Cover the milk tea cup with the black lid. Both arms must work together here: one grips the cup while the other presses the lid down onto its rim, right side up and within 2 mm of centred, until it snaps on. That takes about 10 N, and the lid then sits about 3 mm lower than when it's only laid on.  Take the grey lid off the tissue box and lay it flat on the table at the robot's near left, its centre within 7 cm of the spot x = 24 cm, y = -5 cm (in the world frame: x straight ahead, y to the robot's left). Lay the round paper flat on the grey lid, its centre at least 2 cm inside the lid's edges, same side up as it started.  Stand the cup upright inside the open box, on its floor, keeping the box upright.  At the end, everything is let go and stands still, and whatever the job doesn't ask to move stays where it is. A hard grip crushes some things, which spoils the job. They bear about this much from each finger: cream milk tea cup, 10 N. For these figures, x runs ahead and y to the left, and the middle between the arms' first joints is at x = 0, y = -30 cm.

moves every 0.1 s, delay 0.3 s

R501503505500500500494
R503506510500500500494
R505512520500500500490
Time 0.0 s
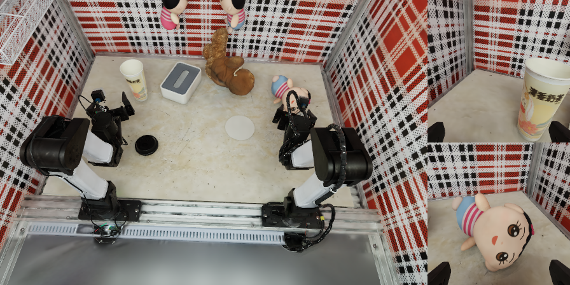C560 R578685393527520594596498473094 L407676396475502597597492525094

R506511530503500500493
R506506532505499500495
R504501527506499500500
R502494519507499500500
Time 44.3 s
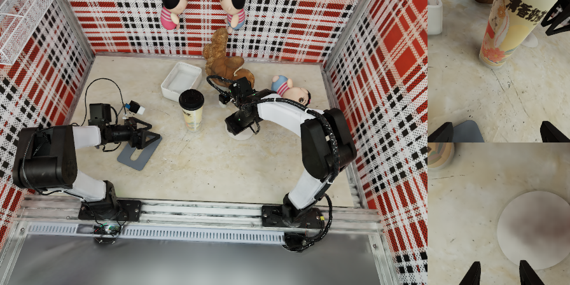C560 R519698378479594526579501562038 L449694371584541536550466421082

L521478519523504499500
L511481514516501499500
L506487510509499500500
L503494506504498500500
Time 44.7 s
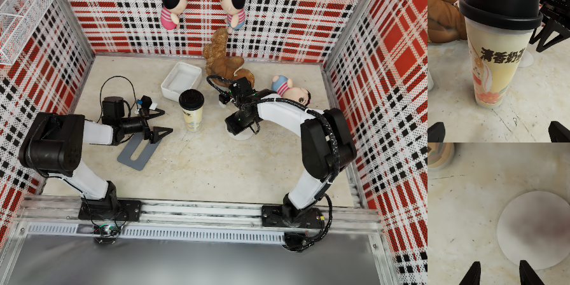C560 R519698378479594526579501562038 L460689378589528535539489409093

L502498503
L502499502
L502501502
L501501501
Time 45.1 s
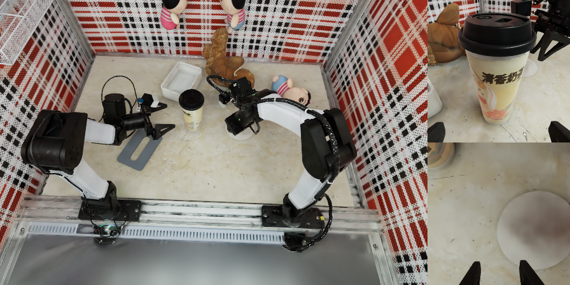C560 R519698378479594526579501562038 L462685381590523536537500407093

hold
hold
hold
hold
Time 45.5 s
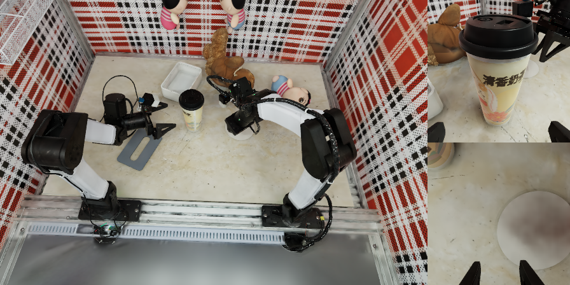C560 R519698378479594526579501562038 L463685381590523537539499408093

hold
L506500501
L511501503
L524501509
L532502516
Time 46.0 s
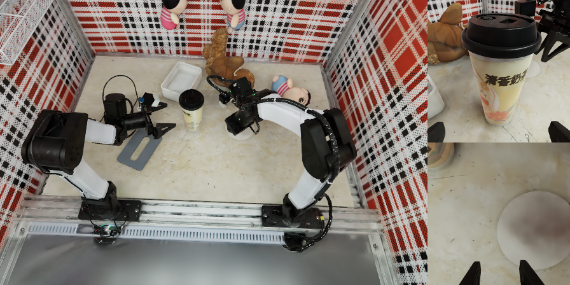C560 R519698378479594526579501562038 L463685382589523538539499408093

L537502521
L536501524
L529500522501496499500
L522499520501496499500
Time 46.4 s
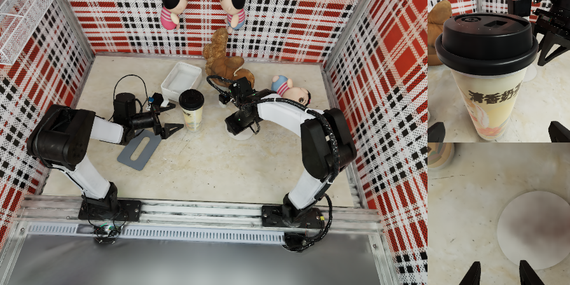C560 R519698378479594526579501562038 L471686382591524535536498407093

L513499515501496500495
L508500511501498500495
L504500507501498500495
L502502505501499500495
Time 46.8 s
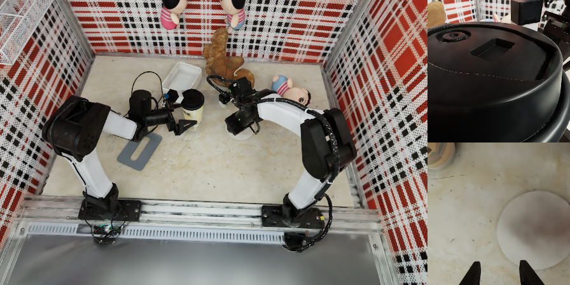C560 R519698378479594526579501562038 L482687387590524535537498407092

L501501503501499500495
L500501503501500500495
L501501502501500500495
L501501502500500500495
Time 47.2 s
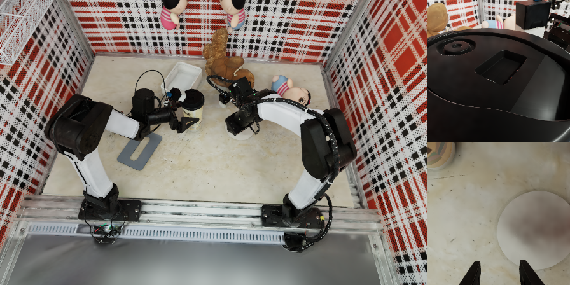C560 R519698378479594526579501562038 L483686388590524537539499408085

L501496502500500500495
L500490501500500500495
L500475503500498500495
L499461504500497500500
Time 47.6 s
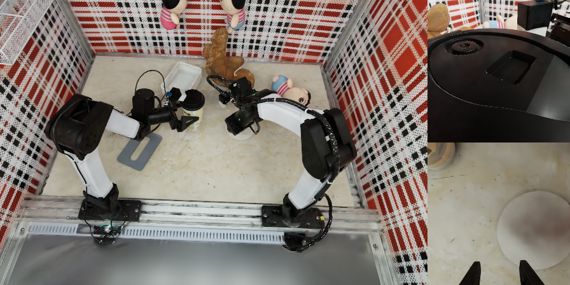C560 R519698378479594526579501562038 L483686389589524538539499408078

L497444515501489500500
L494434527502483500500
L488439541501476500509
L481449550499472500500
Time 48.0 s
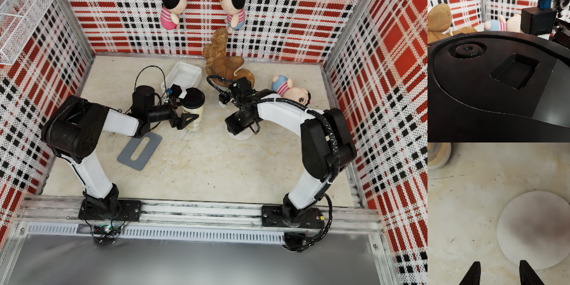C560 R519698378479594526579501562038 L483682390588526539541497409076

L474464558499472500500
L470472562500473499500
L467484567501474498500
L462494570500474498500
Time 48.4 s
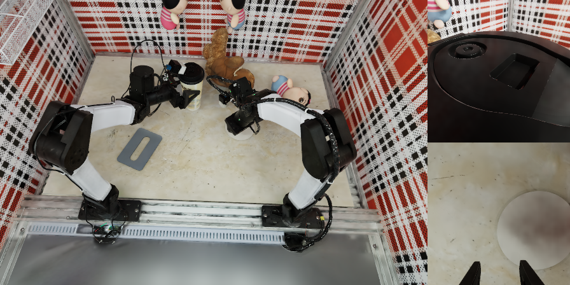C560 R519698378479594526579501562038 L482664403579524557558500419076

L461500568500476499500
L463498565501477500500
L470494551502482500500
L476493537502486500500
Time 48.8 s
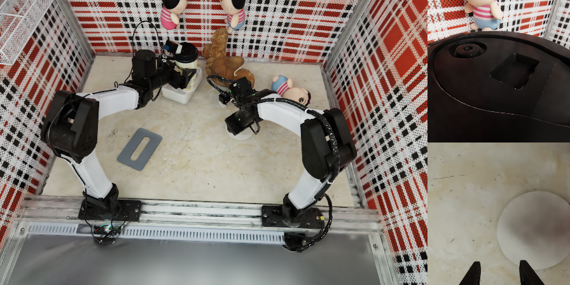C560 R519698378479594526579501562038 L476662423563525573576499435076

L483491521503491500500
L487489512503494499500
L490487507503496499500
L491486506504497499500
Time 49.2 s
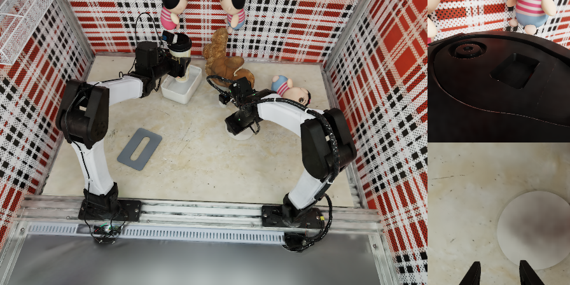C560 R519698378479594526579501562038 L470665438550528582585499448076

L492486506504497499500
L492485506504497499500
L493486505504498499500
L496488504504499499500
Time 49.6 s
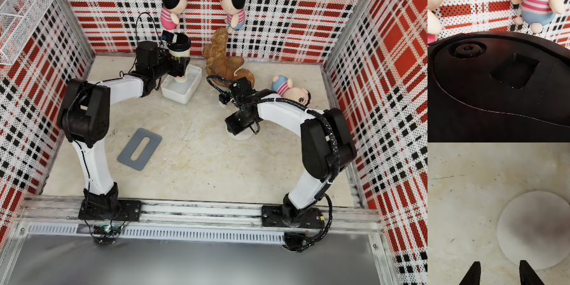C560 R519698378479594526579501562038 L469666439549528583586499450076

L499491501
L501493500
L501494500
L501495500
